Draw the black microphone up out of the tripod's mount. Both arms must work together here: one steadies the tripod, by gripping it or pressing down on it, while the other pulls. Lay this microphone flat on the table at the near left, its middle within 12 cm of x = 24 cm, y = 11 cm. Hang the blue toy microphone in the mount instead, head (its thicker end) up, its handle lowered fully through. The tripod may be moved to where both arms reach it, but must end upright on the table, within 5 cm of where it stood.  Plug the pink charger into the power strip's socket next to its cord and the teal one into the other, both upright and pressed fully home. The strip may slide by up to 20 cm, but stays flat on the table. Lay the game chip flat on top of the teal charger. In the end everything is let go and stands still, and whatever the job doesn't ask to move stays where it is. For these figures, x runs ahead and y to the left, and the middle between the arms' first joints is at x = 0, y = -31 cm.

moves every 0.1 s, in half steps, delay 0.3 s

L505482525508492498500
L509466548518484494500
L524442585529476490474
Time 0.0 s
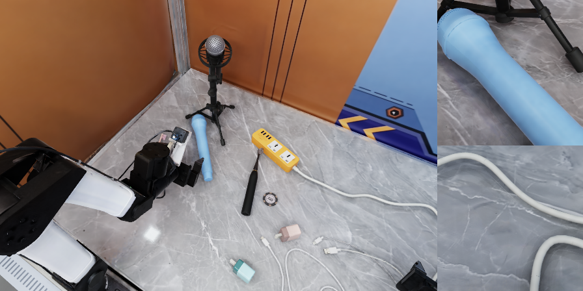C553 R617658282558545568577498436094 L478662364537544582589510455094

L539418611539470484474
L550404626546464476478
L554404626548462472491
L550422607543464471495
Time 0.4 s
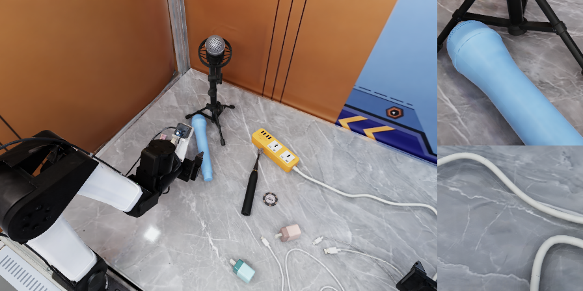C553 R617658282558545568577498436094 L481659373530539587592513463069

L543438591539466471500
L535456565529474474500
L531468549520482479500
L517476529514488485500
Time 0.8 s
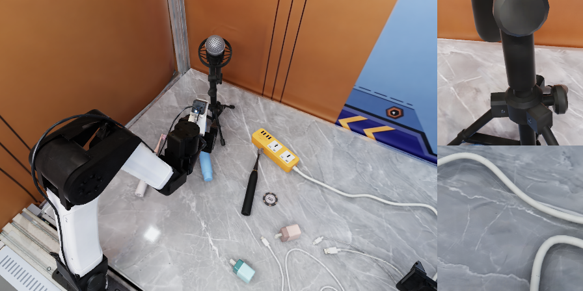C553 R617658282558545568577498436094 L490651389521520596597509477061

L509478516510494490500
L505484509508496493500
L504486507506498494500
L506488506506498494500
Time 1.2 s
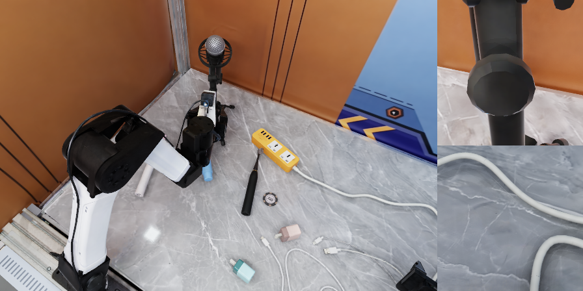C553 R617658282558545568577498436094 L494649396514511598599504486061

L506488506504498495500
L506490506504498495500
L504494502
hold
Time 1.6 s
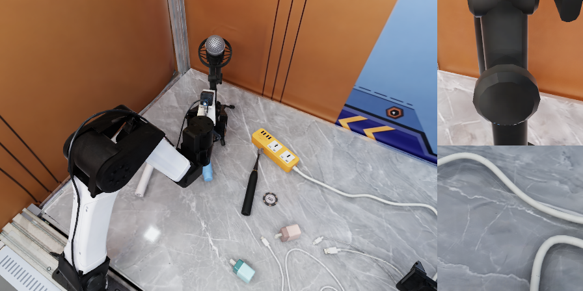C553 R617658282558545568577498436094 L494648396513509599599503487061

hold
hold
hold
L502502515
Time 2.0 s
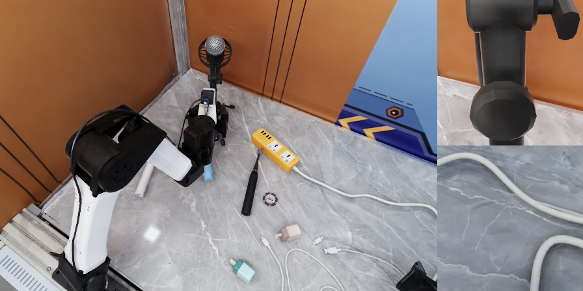C553 R617658282558545568577498436094 L495647397512507599599501488061

L503504533
L502504547
L501508553
L494514550496502505500
L494518545494502506500
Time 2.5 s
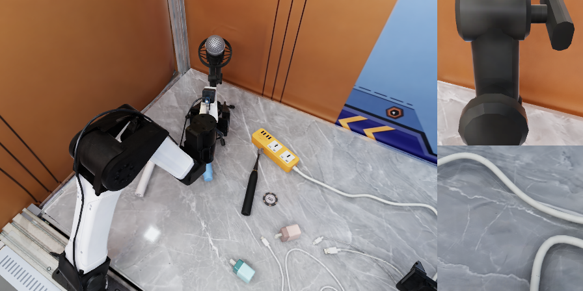C553 R617658282558545568577498436094 L496646399512506599599500488061

L495518528494504506500
L497518515494504506500
L497516506494504506500
L496514505494502506500
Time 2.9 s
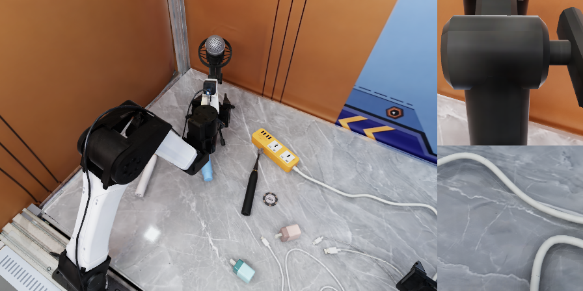C553 R617658282558545568577498436094 L496646406511504599599499489061

L494512506494502506500
L494512506494502506500
L494508506496502505460
L496504505497500502460
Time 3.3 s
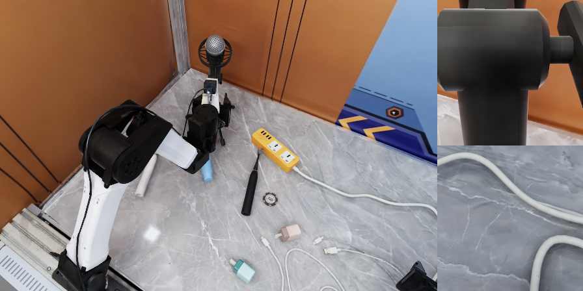C553 R617658282558545568577498436094 L496646407512505599599500488061

L499500503498500501460
L503496501500500500478
L502496499502500499481
L502496499502502499481
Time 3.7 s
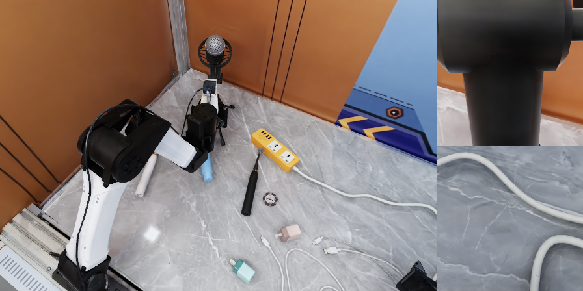C553 R617658282558545568577498436094 L495648408512508599599501488021

L502496499503500501481
R492490514501492497500 L503456498514500492490
R483482531502486496500 L502416496525500483490
R474468547505476493500 L502372496530500480490
R465456564507470492500 L501326495537500476490
R461448573507464489500 L500288493535500477490
R458448575507462489500 L499254491537500476490
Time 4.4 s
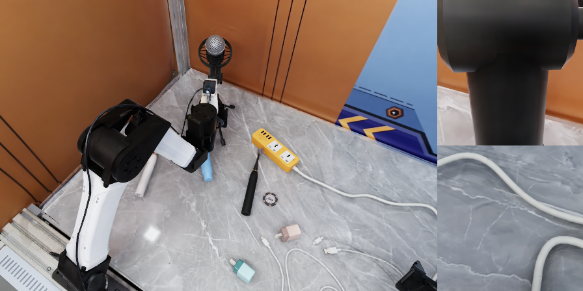C553 R616658283557544569578498437094 L495648408512508599599501488019

R459454565505464488494 L512244477540506473490
R460462555503468489494 L523250464543510471490
R463472544502474492494 L548294431540522473490
R466478538500476493500 L573340402534534476490
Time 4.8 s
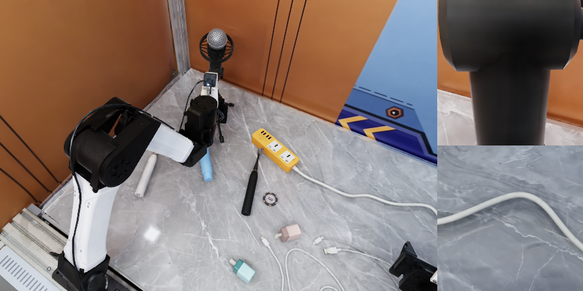C553 R611651293547538579587496450093 L495641407513511599599502487019

R468476537502478492500 L592374380531544478490
R467472540502476492500 L597390368529548479490
R460466546504472491494 L593386370530548476490
R452460553506468490494 L585370372532546472490
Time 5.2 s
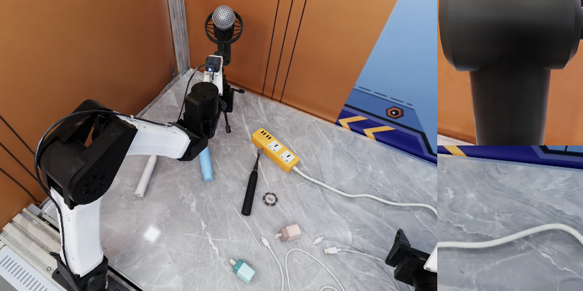C553 R607646299539535585592493461087 L503626399523505597597499477019

R447458552506466487500 L580356375534546467490
R444460551505466488500 L579350373535546464490
R440456548506464487500 L579352373534546462490
R434450550507462484500 L580356371531544461490
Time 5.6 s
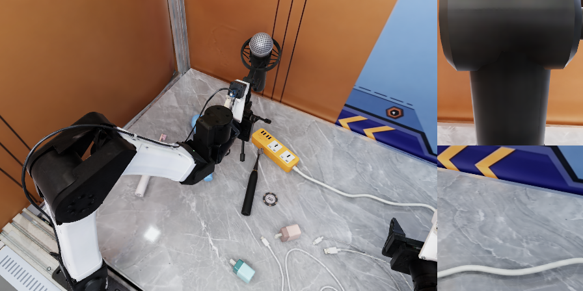C553 R602640305530530590595490472081 L520630380548511587588501452019

R425444550509458483500 L578356372530544460490
R419440551510454481500 L577352373529544458490
R411436549513452479500 L566354383528542456490
R407436547513452479500 L559358394527538454490
